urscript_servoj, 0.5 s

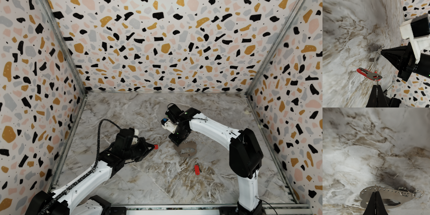R joints 40 118 96 -61 -2 -6, 324 -26 78, 10 11 -99, 72 -69 -1, 2. L joints -27 64 32 -4 25 -68, 261 96 137, 46 -70 -54, 23 -50 84, 2. Camera -115 75 875, 64 -2 -77, -1 -100 2
servoj([0.6927, 2.0511, 1.6836, -1.0572, -0.0288, -0.1073]) # right
rq_move(250) # right
servoj([-0.4745, 1.1216, 0.5569, -0.0775, 0.4355, -1.1789]) # left
rq_move(250) # left

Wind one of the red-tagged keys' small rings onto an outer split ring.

servoj([0.7120, 2.2304, 1.8897, -1.2315, -0.0170, -0.0949]) # right
rq_move(255) # right
servoj([-0.4829, 1.2593, 0.4542, 0.2053, 0.4569, -1.2982]) # left
rq_move(255) # left
